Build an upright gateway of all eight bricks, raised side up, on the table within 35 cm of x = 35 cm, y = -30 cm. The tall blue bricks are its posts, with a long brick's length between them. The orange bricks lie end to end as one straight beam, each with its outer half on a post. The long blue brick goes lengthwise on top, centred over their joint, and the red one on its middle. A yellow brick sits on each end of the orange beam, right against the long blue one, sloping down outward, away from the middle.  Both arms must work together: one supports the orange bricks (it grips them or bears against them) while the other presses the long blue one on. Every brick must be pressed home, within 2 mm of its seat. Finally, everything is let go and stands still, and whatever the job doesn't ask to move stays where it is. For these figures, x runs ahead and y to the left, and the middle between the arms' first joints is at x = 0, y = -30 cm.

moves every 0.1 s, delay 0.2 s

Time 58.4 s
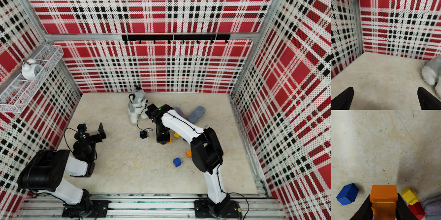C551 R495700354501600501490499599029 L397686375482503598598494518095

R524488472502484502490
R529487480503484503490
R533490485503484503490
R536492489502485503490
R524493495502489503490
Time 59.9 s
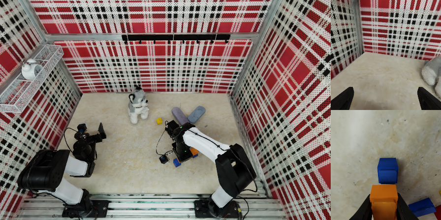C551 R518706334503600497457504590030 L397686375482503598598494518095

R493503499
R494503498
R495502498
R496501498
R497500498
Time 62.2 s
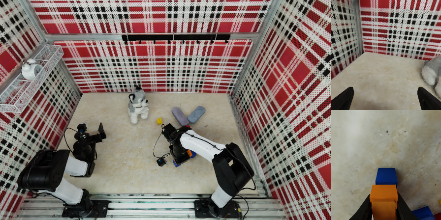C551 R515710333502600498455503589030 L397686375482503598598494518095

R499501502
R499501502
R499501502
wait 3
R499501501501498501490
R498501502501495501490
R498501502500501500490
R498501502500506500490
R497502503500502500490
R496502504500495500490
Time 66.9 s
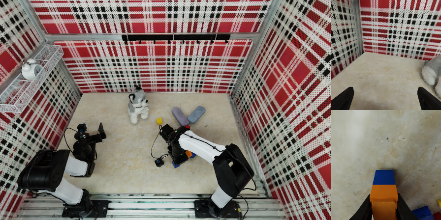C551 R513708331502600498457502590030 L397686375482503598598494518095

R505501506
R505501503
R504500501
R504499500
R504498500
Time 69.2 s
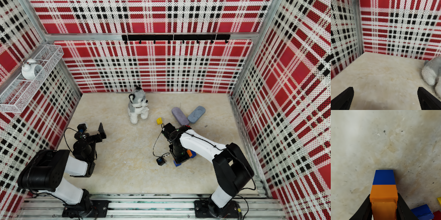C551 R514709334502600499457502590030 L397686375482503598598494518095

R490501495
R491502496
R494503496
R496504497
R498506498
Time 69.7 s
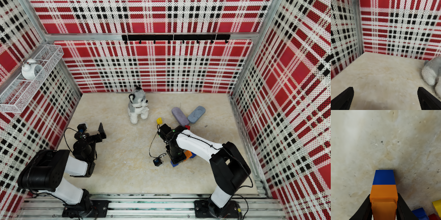C551 R510709333502600499455502589030 L397686375482503598598494518095

R498508499
R498507498
R499506498
R500506497
R500505496
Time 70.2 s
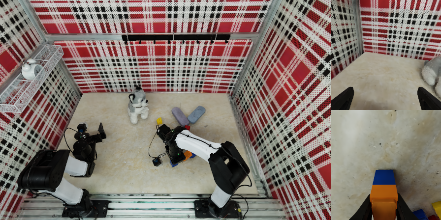C551 R510710333502600500455501590030 L397686375482503598598494518095

R500506496
R501505496
R501503497
R500502499
hold
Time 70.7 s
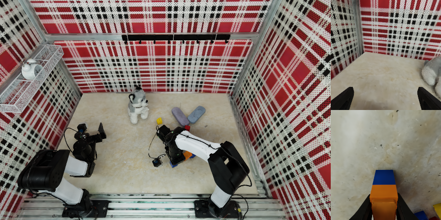C551 R510711332502600499456502590030 L397686375482503598598494518095

hold
hold
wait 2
R500499500500500499540
R500499500500500499540
R500499500500500500535
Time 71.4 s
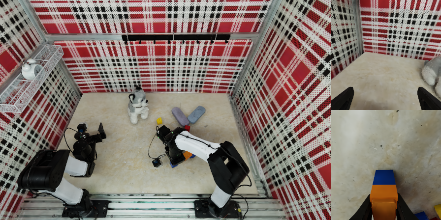C551 R509711332502600499456502590033 L397686375482503598598494518095

hold
R501486500
R501474500
R502465502501508499500
R502460504502516499500
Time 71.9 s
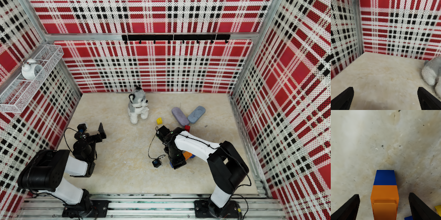C551 R510711332504600499456503590070 L397686375482503598598494518095

R506468503503523499500
R509477500503527498500
R510484500503529498500
R509486503504530498500
R507487506506531499500
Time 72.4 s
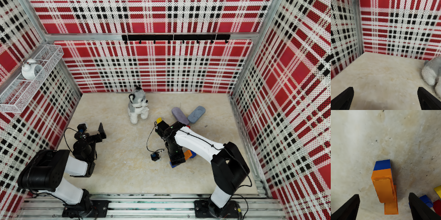C551 R510702333506600499475503597070 L397686375482503598598494518095

R506487507506531499500
R506488507507531499489
R505488507507531499489
R505489507507531500494
R506489508508531500500
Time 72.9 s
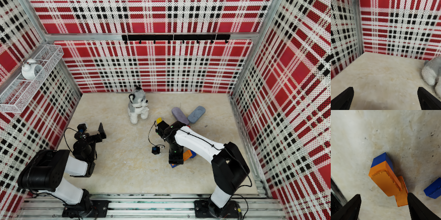C551 R512701332511599499509500600063 L397686375482503598598494518095

R506489508508531500500
R506489508508531500500
R506489508508531500500
R506489509509531500500
R506488509509531500500
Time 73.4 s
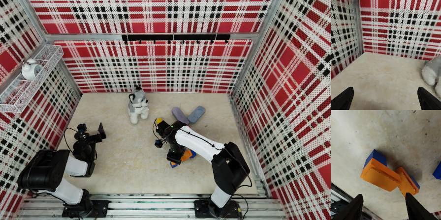C551 R514701333514599500543494590060 L397686375482503598598494518095

R506489509510531499500
R506489509510532500500
R506489509510531500500
R506489510510531500500
R507489510511531499500
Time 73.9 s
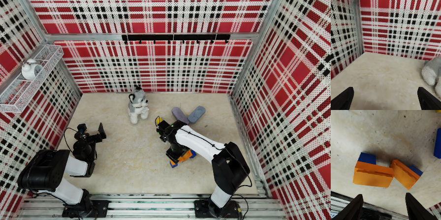C551 R516700334517598501571486569060 L397686375482503598598494518095

R507489510511531499500
R507490510511531499500
R507491510511531500500
R507491510512531500500
R508491510512531499500
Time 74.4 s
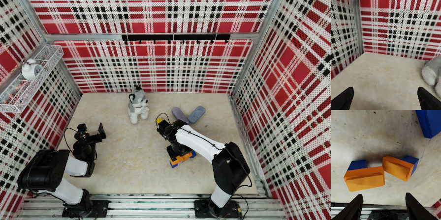C551 R518699335521598503590480538060 L397686375482503598598494518095

R508491509512530499500
R508491509512530499500
R508491510512531499500
R509491510513531499500
R509491511513531499500
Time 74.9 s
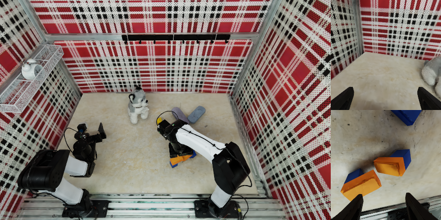C551 R520699336524597505597476503060 L397686375482503598598494518095

R509492510513530499500
R509492510513530499500
R509492510513530499500
R509492510513530499500
R510492510514530499500
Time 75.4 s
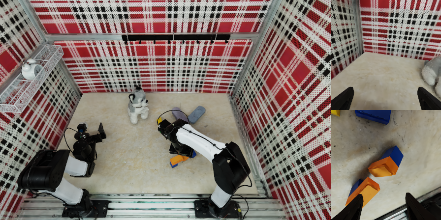C551 R522698337527596507591477466060 L397686375482503598598494518095

R510492510514530499500
R510492510514530499500
R510492510514530499500
R510492510514529498500
R511492510515529498500
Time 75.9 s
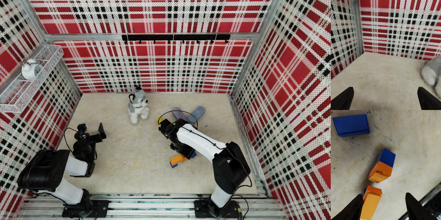C551 R524698338530595508574483435060 L397686375482503598598494518095

R511495510515529498500
R511497509515529498500
R510501508512522498500
R508504507509515498500
R508508506506510498500
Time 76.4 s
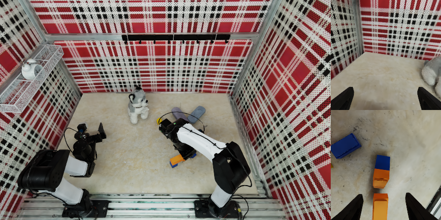C551 R525697340533594511548493413060 L397686375482503598598494518095

R507509506505507498500
R507509506504505498500
R506507506504504497500
R506504506504503497500
R506501506503502497500
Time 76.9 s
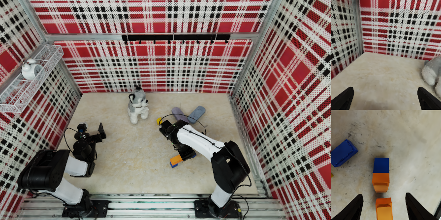C551 R526700340534593511538497408060 L397686375482503598598494518095

R506500505503501497500
R506499505503501497500
R506499505503501497500
R506500503502501498500
R505500502
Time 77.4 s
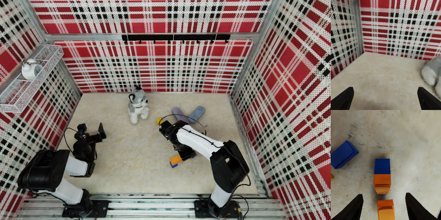C551 R526701341535593512537498407060 L397686375482503598598494518095

R503500501
hold
hold
hold
R499508501
